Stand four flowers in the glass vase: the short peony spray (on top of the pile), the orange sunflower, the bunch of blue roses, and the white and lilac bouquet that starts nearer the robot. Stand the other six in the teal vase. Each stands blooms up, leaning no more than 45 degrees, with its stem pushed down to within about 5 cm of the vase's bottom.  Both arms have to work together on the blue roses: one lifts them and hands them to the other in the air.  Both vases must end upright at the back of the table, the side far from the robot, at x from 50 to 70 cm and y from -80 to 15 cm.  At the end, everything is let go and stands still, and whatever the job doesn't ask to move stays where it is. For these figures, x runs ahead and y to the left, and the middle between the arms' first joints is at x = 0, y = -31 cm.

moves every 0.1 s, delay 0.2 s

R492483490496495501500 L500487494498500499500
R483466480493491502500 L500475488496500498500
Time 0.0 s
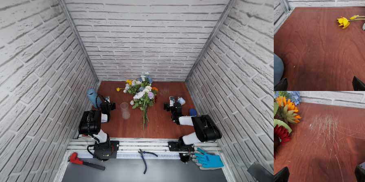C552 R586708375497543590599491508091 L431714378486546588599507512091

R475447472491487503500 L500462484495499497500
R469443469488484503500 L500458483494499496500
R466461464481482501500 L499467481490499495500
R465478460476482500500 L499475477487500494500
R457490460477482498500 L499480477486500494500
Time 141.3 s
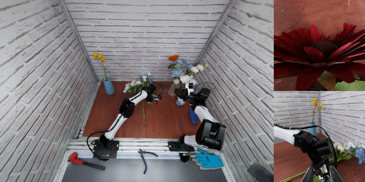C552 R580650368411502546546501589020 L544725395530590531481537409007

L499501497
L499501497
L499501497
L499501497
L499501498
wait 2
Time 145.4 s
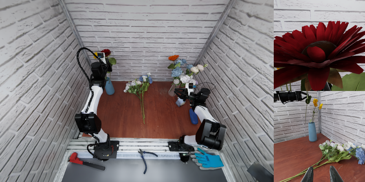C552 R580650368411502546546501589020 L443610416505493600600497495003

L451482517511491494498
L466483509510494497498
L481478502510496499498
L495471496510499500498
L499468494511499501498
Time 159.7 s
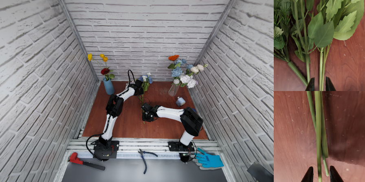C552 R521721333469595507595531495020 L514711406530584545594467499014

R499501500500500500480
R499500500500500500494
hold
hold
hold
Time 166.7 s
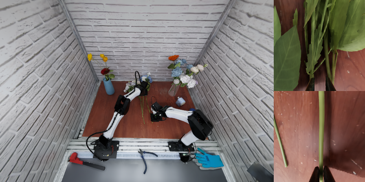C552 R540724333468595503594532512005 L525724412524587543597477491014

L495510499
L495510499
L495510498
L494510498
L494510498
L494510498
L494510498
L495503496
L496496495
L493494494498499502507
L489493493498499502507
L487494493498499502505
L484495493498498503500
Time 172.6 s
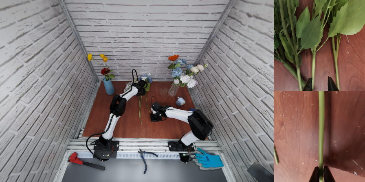C552 R539723333467594503594532511005 L518714405521588542598480493021

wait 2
L499503499
L499503499
L499503499
L499503499
L496510501499501504500
L494516503498503506500
L494522506498504507500
L494529505497504508500
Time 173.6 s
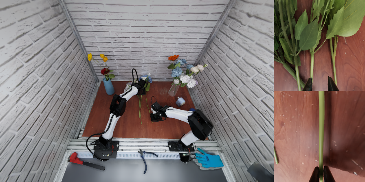C552 R539723333467594503594532511005 L518712406522588543598479493021

L494533505497503507500
L495532507498502506500
L495524507499501504500
L495516507500500503500
L495509505
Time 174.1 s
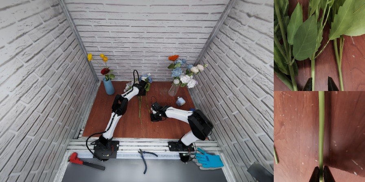C552 R539723333467594503594532511005 L519720407520590539598483489021

L496506505
L496507505
L496507504
L496507504
L496507504
L497506502
L498503501
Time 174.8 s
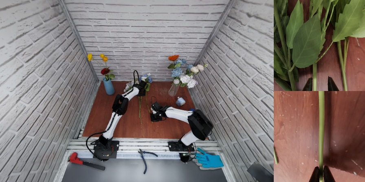C552 R539724333467595504594532512005 L518722408519590540598484489021

hold
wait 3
L500504501
L500508503
L500510504
L500511504
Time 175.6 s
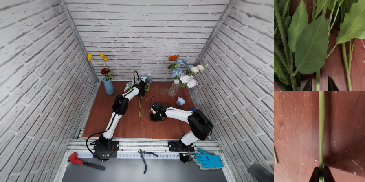C552 R539724333468595504594532512005 L518723409518590540598486489021

L500508503500500500493
L501504503500500500493
L501505502
L501505502
L500504500
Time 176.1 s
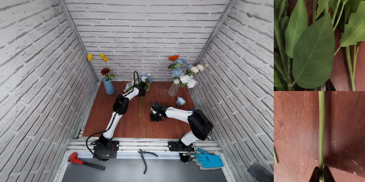C552 R539724333468595504594532512005 L518726410518590540598486489014

L499504499
L499504499
L499504499
L499504499
L499504498
L499504498
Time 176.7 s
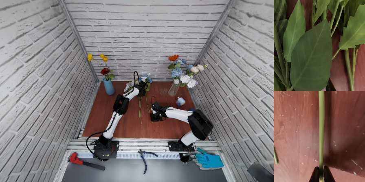C552 R539724333468595504594532512005 L518726411518590541598485489014

L499504498
L499504498
L499504498
L499504498
L499504498
L499504498
L499504498499500500486
L499504498499500500486
L500503497
L500503497
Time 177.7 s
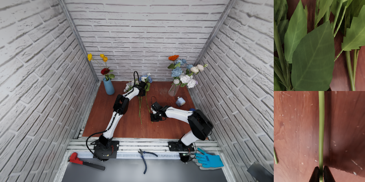C552 R539724333468595504594532512005 L518726411517590541598486489004

L500503497
L500503497
L500503497
L499503498
L499503498
L500503498
L499503498
L499503498
L499503498
L499503498
L499503498
L499503498
L499503498
L499503498
L503500498499499501497
L508498499499497501497
L510492498500496500497
L510486498501495500497
L508475495504496499497
L507463493506497499497
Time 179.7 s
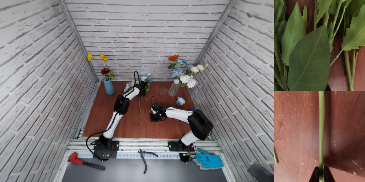C552 R539724333468595504594532512005 L519726412517590541599486490004

L503446489510498498497
L502428485514499497497
R500500500500500500519 L502409487521499495497
R500500500500500500519 L505394495527499492497
R500500500500500500515 L504386498531499491497
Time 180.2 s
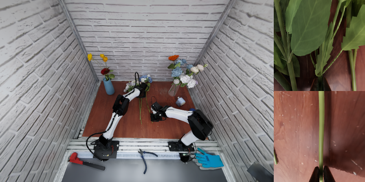C552 R539724333468595504594532512006 L517724404512591540599491492004

L502385498532499491497
L490388498531498493497
L480390498531497495497
L468390499531496496497
L460388499531496497497
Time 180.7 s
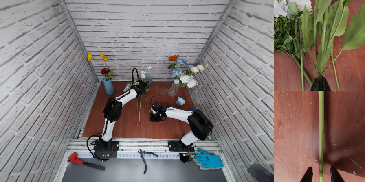C552 R540724333468595503594532511022 L514696398515578561599489489004

R504486500 L455387498531495498497
R509472500 L450387499531494498497
R513461502505496500500 L448389496531494499497
R513453507510492500500 L449391493530495499497
R514456511516486497500 L449392491530495500497
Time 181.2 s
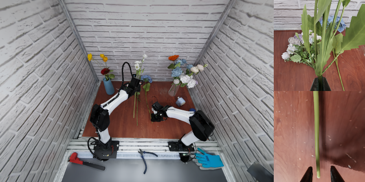C552 R542721332469595503594531511022 L499666396512559580599493490004

R516461513519482494500 L449392490530496500497
R517465515521480493500 L448393487530496500497
R517466518523479493500 L448392485530496500497
R517465520525477493500 L450391484531497500497
R516462522527476493500 L452387483532498499497
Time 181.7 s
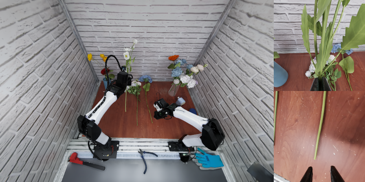C552 R547707336469594516591525532022 L478638395504537593600498496004

R516461523528475493500 L452388486536498499497
R515460523528475493500 L452392489539498500497
R514459523528475494500 L453403494542498501497
R513458524529475494500 L457413499544498503497
R512455526528477500500 L458420502546498504497
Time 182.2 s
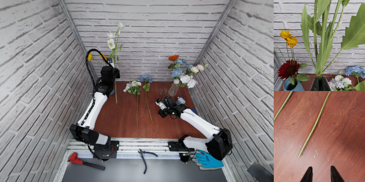C552 R555695341469589534580505560022 L456614397495511599600501505004

R511453527527478506500 L458420503548498505497
R510451528524480516500 L460423505547499505497
R507448527523480523500 L464428504545499506497
R503446525521481528500 L474436503538501506497
R499443523521480530500 L481440502532502505497
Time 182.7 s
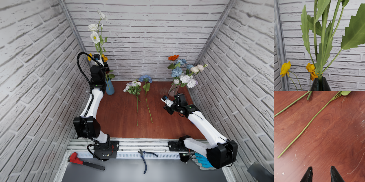C552 R566684351460577550569489572022 L435603409486474596599501514004

R498440523521480532500 L487443500527503504497
R500438523521480533500 L489449501522503503497
R503437522521480534500 L496454493518504502497
R505435521522480534500 L501458486515503502497
R507434519522481534500 L505461480513503502497
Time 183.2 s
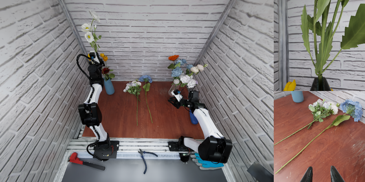C552 R573670361432548556563499578022 L424600422486456589599501516004

R509433518522482534500 L507461479512503502497
R504448508517484524500 L506460479512502502497
R499463500512487514500 L506461479512502502497
R498472496509490508500 L505462480512502501497
R498479495507493503500 L504469482510501501497
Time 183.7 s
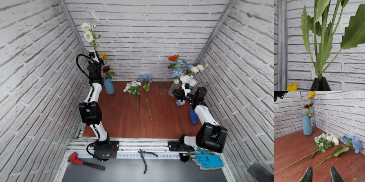C552 R578655370415509552553505585022 L423598422487454588599501515004

R498487496504495501500 L503481488506501500497
R499494497502497501500 L502491492
R500497499 L501494495
R500498500 L501496496
hold
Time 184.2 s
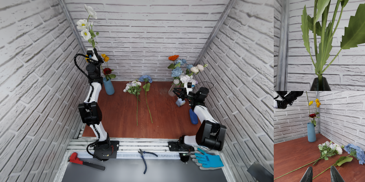C552 R577649369412502547547501588022 L424590418489445583599500514004

L500503502
L500506504
L500506504
L500506504
L499506504
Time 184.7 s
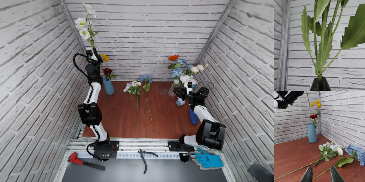C552 R577649369411501546546501589022 L425588417489443582599500513004

L499505504
L499505503
L500504503
L500503502
L500503502
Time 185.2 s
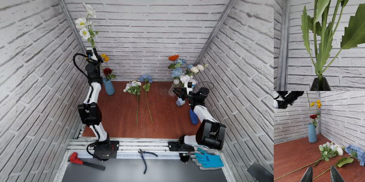C552 R577649369411501546546501589022 L425589417489444582599500513004

L497512502498500500497
L496521502497500499497
L496531502497500499497
L496532499
L497526495
L498521492504501500497
L499523491504501500497
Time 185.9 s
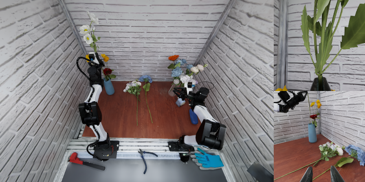C552 R577649369411501546546501589022 L424601420488451586599500513004

L499528493503500500497
L500533495502500501497
L500535498502500501497
L499538503500500500497
L498543509498500500497
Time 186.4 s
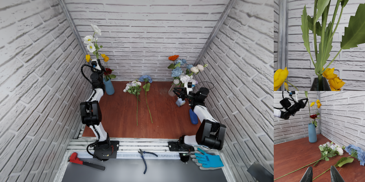C552 R577649369411501546546502589022 L424615419488453587599500513004

L497548515495500499497
L496550517493500499497
L496547517492500499497
L496545516492500499497
L497542515493500499497
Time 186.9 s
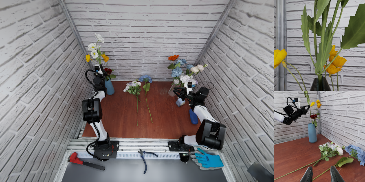C552 R577649369411501546546501589022 L423630423488458590599500513004

L497543515493500499497
L497541513493500499497
L497539512493501499497
L498531509494501499497
L498527507495500499497
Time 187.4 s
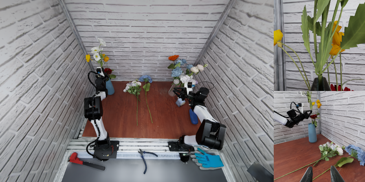C552 R577649369411501546546501589022 L422641428487465593599499513004

L499524506496500500497
L499523506496500500497
L499522505496500499497
L499522505496500499497
L499521505496500499497
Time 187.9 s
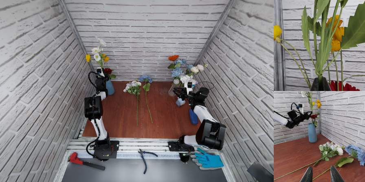C552 R577649369411501546546501589022 L422643429487466593599499513004

L499520505496500500497
L499518504495500500497
L499517504495500499497
L499515504495500499497
L499514504495500499497
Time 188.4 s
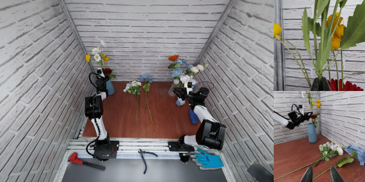C552 R577649369411501546546501589022 L422645429487464593599499513004

L499512504495500500497
L499511504495500500497
L499511503495500500497
L499511503496500500497
L499511503496500500497
L499510503496500500497
L499510503496500500497
L499510503496500499497
L499510503496500499497
L500510503496500499497
L499510503496500499497
L499510503496500499497
L500510503496500499497
L499510503496500499497
L499510503496500499497
L500504501496500499497
L500500500496500499497
L500499500496500499514
L500500500497500499514
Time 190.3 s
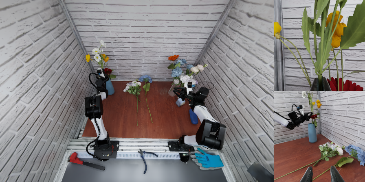C552 R577649369411501546546501589022 L422645429488465593599499513004

L500500500498500500511
L503499500
L503499500
L503498500
L503499500
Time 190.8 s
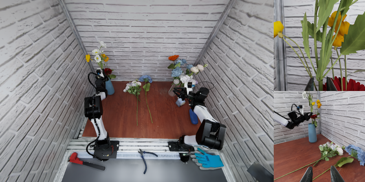C552 R577649369411501546546501589022 L420646429487467593599499513017

L503499500
L504499487492500499500
L506500474486500498500
L510502461480500498500
L513481453486501499500
L526447448494502502500
L538431449497504504500
L553437458495506506500
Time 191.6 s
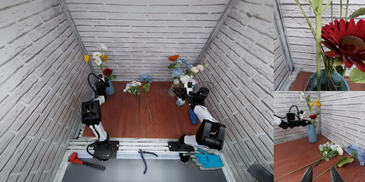C552 R577649369411501546546501589022 L422668418486509599599499514017

L559452465491507507500
L563464471486506508500
L564461474485506509500
L564456477487505507500
L562456480489503505500
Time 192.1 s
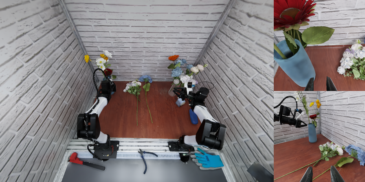C552 R577649369411501546546501589022 L447670402499544590600508497017

L557470491491499500500
L555485501493496495500
L556497512495492489500
L560498521499489484500
L566494531503488480506
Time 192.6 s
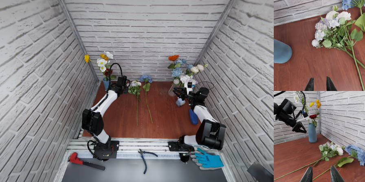C552 R577649369411501546546501589022 L474677391502575566597513482017

L571491536505487477506
L572489538506487475506
L575488539506488474500
L577491539505488473500
L580493540505489473500
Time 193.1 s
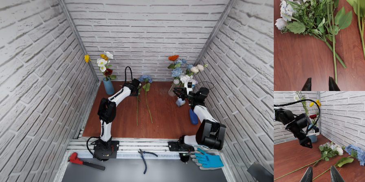C552 R577649369411501546546501589022 L496698392502589545600502490024

L572494539506490475500
L563493537508492477500
L548491538512493481500
L539490541515495483500
L533477540518496484500
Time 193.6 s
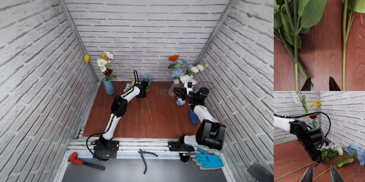C552 R577649369411501546546501589022 L516717396510595530599489502024

L532463541521497484500
L531451541522498484500
L529448540522498485500
L528449539521498486500
L527449539522498486500
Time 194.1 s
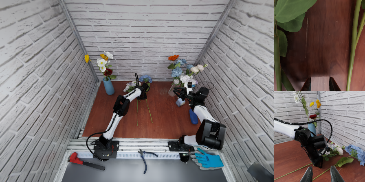C552 R577649369411501546546501589022 L518725396510596527599488505024

L526452536521499487500
L521462529517499489500
L517466524515499491500
L513469521513499492500
L509475517510500494500
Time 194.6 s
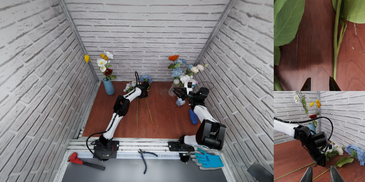C552 R577649369411501546546501589022 L523720401516592535598481505024

L506485512507500496500
L503496507503500498500
L500503503
L499505500
L499506499
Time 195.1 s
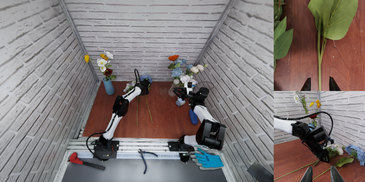C552 R577649369411501546546501589022 L526712406522587544596474503024

L498506499
L499506499
L499506499
L499505499
L499505499
L500505498
L500505498
L489484492507495507500
L478463486514489513500
L467443482521484517500
L465420485528482517500
L454420492531479516500
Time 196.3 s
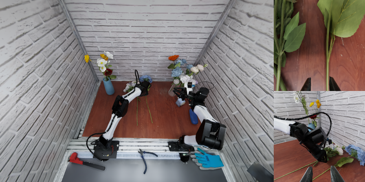C552 R577649369411501546546501589022 L522711403512587548598483507024

L443432495530477516500
L430447496528474518500
L423452497528473518500
L419450497529472518500
L416444497531472517500
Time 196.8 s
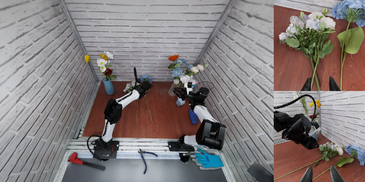C552 R577649369411501546546501589022 L506687397484566573597498524024

L417444500531472517500
L419448501530472517500
L424457506529471518500
L426464508527471518500
L432469509526471517500
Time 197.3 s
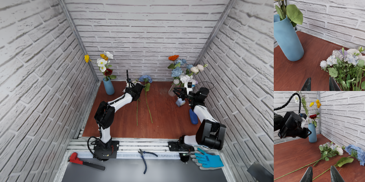C552 R577649369411501546546501589022 L476673398449534579585505553024

L436472510525472516500
L442478512522475514500
L441483512519477513500
L439484512515481510500
L439483512512486507500
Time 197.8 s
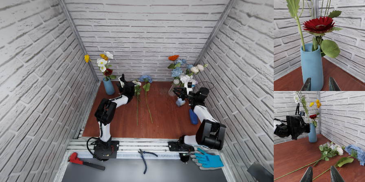C552 R577649369411501546546501589022 L455666404425503566566502575024

L457480507510491504500
L483479501508499502500
L504485502505503502500
L508494503501504502500
L507496504500504502500
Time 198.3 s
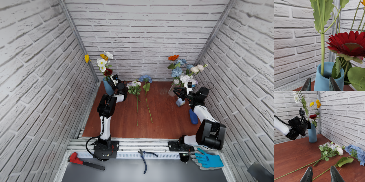C552 R577649369411501546546501589022 L435663407413492549550496587024

L505497504500504502500
L505497504500503502500
L503498502
L502499501
hold
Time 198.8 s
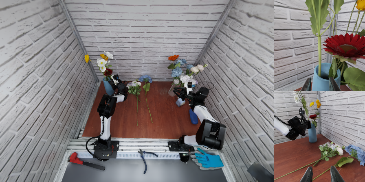C552 R577649369411501546546501589022 L437662408415490552552497585024

hold
hold
L487499507
L475498513
L467497519
L460497521
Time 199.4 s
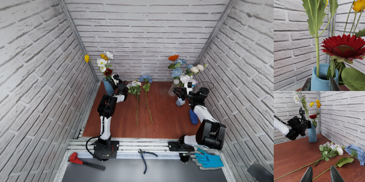C552 R577649369411501546546501589022 L437662409416489553554497584024

L468498519
L479500516
L488504512
L491506509
L493507507
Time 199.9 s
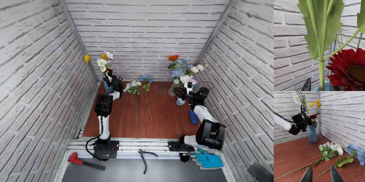C552 R577649369411501546546501589022 L424658415415488552552496585024

L493507505
L492507503
L493506502
L494506502500499499475
L494505501500499499475
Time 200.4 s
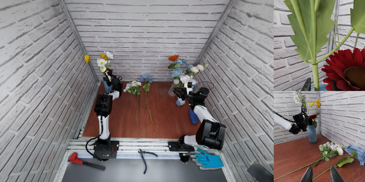C552 R577649369411501546546501589022 L424659417416489554554497584024

L495505501500499499491
L496505500
L496505500
L497505500
L497504500
